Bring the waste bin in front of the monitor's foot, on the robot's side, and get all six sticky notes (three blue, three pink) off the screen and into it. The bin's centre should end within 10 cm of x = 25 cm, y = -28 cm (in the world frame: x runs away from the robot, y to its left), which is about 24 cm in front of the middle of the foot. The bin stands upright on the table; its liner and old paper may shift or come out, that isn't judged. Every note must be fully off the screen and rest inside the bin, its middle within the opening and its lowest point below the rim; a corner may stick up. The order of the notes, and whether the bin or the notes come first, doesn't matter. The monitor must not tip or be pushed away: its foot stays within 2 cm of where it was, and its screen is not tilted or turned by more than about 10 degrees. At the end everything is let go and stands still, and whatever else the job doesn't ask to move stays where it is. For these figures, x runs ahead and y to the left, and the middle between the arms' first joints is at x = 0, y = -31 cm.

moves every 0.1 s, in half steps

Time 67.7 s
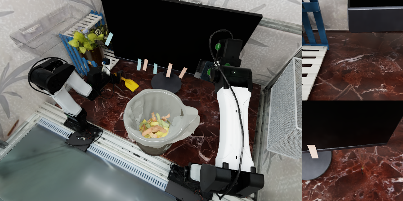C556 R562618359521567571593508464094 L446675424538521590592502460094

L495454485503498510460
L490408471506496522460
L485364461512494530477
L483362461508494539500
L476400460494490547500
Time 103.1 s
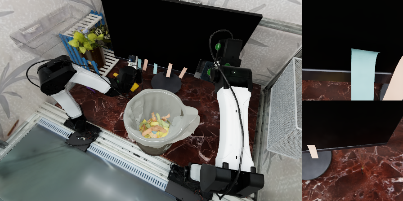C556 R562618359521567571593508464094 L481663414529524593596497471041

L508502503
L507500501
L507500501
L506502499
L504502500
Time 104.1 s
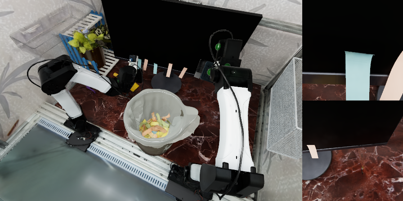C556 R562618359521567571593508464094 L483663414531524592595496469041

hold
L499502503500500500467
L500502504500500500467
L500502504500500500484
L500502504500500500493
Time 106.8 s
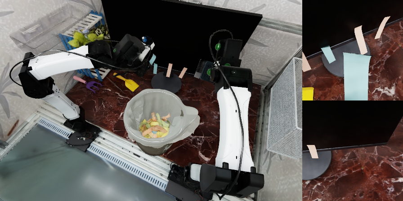C556 R562618359521567571593508464094 L498628377556564553570498428017

L481512407478528537490
L480508405481530538490
L484504412484528535490
L482506409484528535490
L477512404485530538490
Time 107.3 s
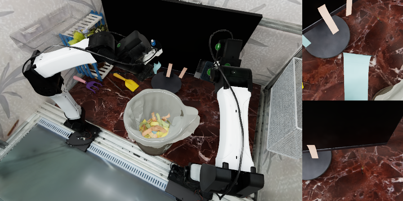C556 R562618359521567571593508464094 L500625363553577535556499417017

L477516413488528535490
L476524409489530537490
L472530407488532539490
L475526421492528533490
L474540419493532535490
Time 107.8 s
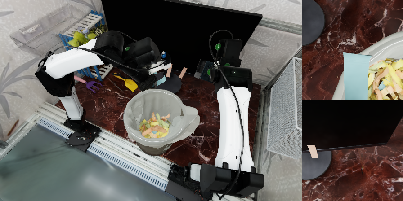C556 R562618359521567571593508464094 L502626347546586520540499409017

L468554422493532537490
L471548432493530532490
L475558430495532531490
L475564435495532531490
L473570435497532530490
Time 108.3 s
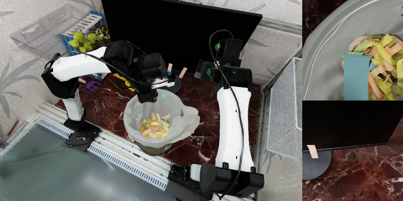C556 R562618359521567571593508464094 L502635336536593508524499403017

L475586439498532532490
L475594445498530532490
L480594450498530528490
L481594456499530525490
L482596462499530521490
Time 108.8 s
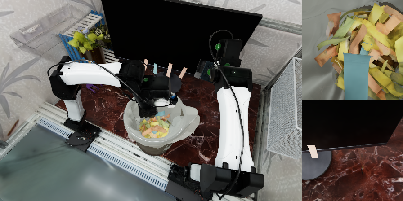C556 R562618359521567571593508464094 L500650328522598502509500400017

L482594469500528518490
L481596476500526513490
L484592481501524511490
L484584486502522508490
L487562486502520504490
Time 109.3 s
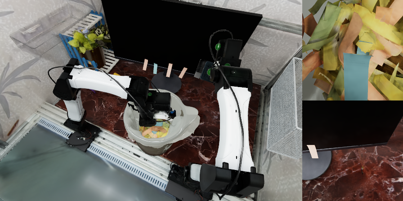C556 R562618359521567571593508464094 L499670326514599499496500400017

L488552488502516504490
L486546489502514504490
L483542488503512505490
L480540490501512506490
L480536490502510508490
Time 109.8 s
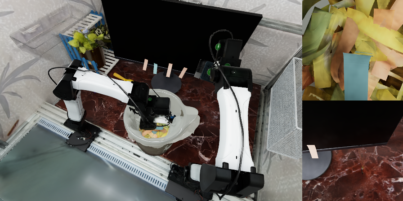C556 R562618359521567571593508464094 L500676326516599498490499401017

L478534491502510508490
L476532492503508510490
L472532494503508510490
L472534494503506510490
L472528494503506510490
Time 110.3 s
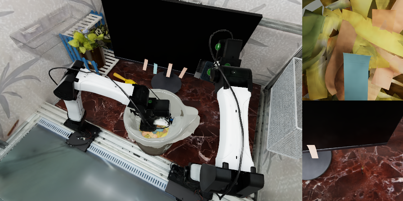C556 R562618359521567571593508464094 L500680326516599497487500401017

L472522494503504510490
L472516494503504510490
L471516494502504513490
L469516495502504513490
L469516495502504513490
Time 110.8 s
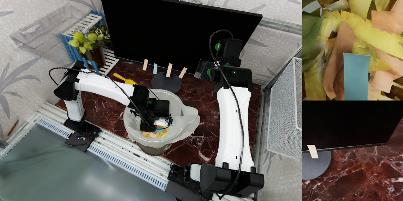C556 R562618359521567571593508464094 L501681325517599497486499401017

L471514494503502512490
L476508496503502510490
L485504496
L490502498
L495500498
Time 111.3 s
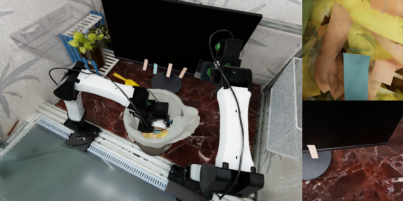C556 R562618359521567571593508464094 L497682325512599498485499401017

hold
hold
hold
hold
hold
L503496501499500498526
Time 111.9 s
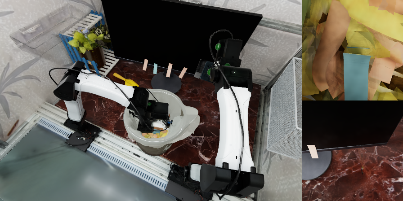C556 R562618359521567571593508464094 L497683325511599498485499401017

L503492501499500498526
L504444500500496496519
L506394499499494494500
L515350499498490483500
L517332498497488477500
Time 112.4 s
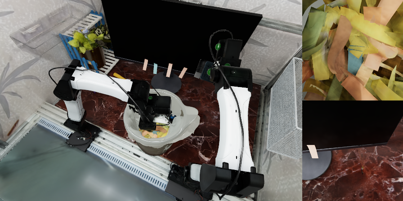C556 R562618359521567571593508464094 L500669324515599497487499401042

L502334513498484470500
L494338523500480464500
L487348542502474459500
L488356553502470454500
L489376568504464454500
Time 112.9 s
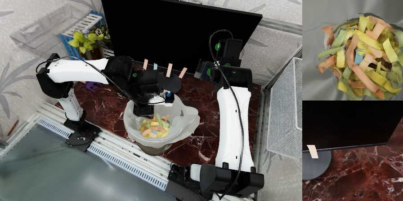C556 R562618359521567571593508464094 L499642328537593499498500400042

L490388579506460453500
L490406585508458454510
L492422588510456453510
L493442595514454455506
L495452598514452455500
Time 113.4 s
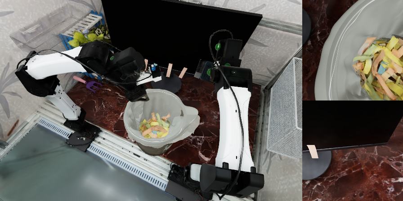C556 R562618359521567571593508464094 L494631343554583515522503403051

L497460602516450455500
L496462605517450454500
L496466606522448454500
L495466607524448455500
L503462579519462462500
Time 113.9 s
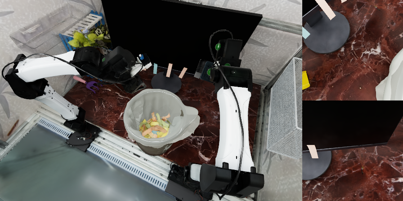C556 R562618359521567571593508464094 L489633360558571539549508413052

L500466578519462462500
L497472584524460462500
L493478572519466466500
L490480576524464466500
L492482580526462463500
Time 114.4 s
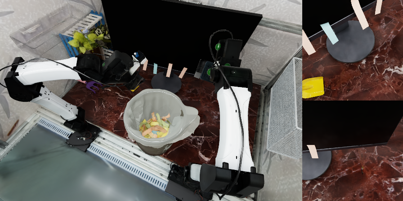C556 R562618359521567571593508464094 L487636371556562555563511423052

L491482573525466465500
L490488574528466466500
L494492574532466464500
L490494570531468467500
L494502570532470469500
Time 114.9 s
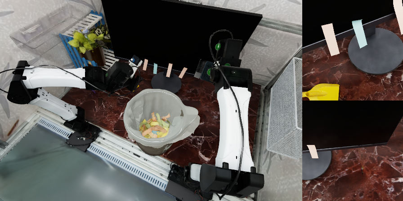C556 R562618359521567571593508464094 L483647383548549573578515439052

L499502567535472467500
L501512566536472469500
L508518567535474472500
L514508565532476471500
L517494558530478470500
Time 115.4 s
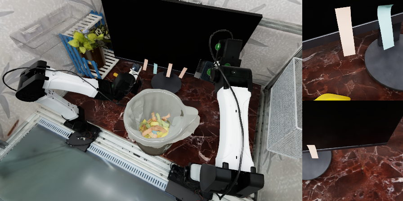C556 R562618359521567571593508464094 L483661393539536585585521452052

L515482548528482471500
L510468535524486472500
L509468531519488475500
L509470531516488479500
L509478531514488482500
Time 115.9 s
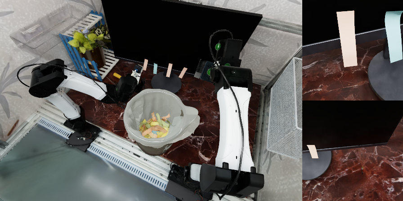C556 R562618359521567571593508464094 L485663398537526589588519457052

L503480525513490485500
L503474525511492486500
L502470526510492484500
L503474530507492488500
L505476529507494488500
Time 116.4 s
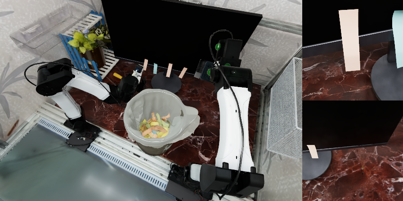C556 R562618359521567571593508464094 L486665401535524591590519461052

L509472527507496488500
L511466522506498486500
L512464516506498486500
L512462512506498486500
L512464512506498486500
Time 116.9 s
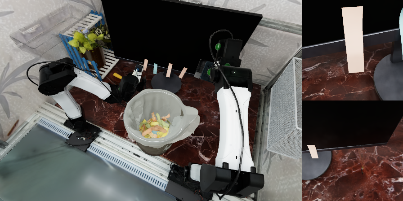C556 R562618359521567571593508464094 L485666403534524591590519462052

L511466513506498486500
L510466511506498486500
L507470510505498488500
L504480507504500494500
L502490504
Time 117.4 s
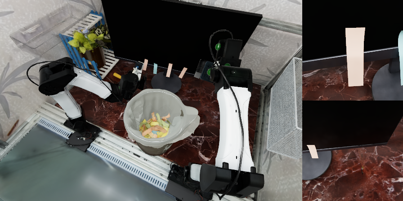C556 R562618359521567571593508464094 L487662404534520592591515463052

hold
hold
hold
L509504518499500498500
L513506531
L518510540498500496500
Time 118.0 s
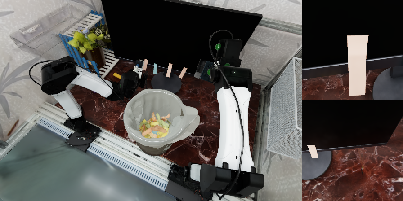C556 R562618359521567571593508464094 L488662408534519592592514463052

L517514534
L513510518
L512508514
L511506513
L511508517
